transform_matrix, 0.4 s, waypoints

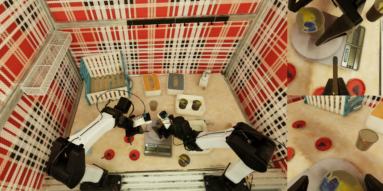R 292 6 92, 62 64 -45, 73 -69 2, 83. L 226 107 129, 2 -60 -80, -98 -17 10, 5. Camera -128 67 885, 62 3 -79, 1 -100 -3
right matrix: 0.299 0.727 0.618 0.292 0.340 -0.687 0.642 0.006 0.892 0.018 -0.452 0.092; gripper: 0.083
left matrix: 0.194 -0.981 0.022 0.226 -0.782 -0.168 -0.600 0.107 0.592 0.100 -0.799 0.129; gripper: 0.005

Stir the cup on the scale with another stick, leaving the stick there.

right matrix: 0.162 0.741 0.652 0.280 0.174 -0.672 0.720 0.001 0.971 -0.003 -0.238 0.069; gripper: 0.073
left matrix: 0.256 -0.962 0.093 0.264 -0.778 -0.262 -0.571 0.064 0.574 0.074 -0.815 0.146; gripper: 0.000
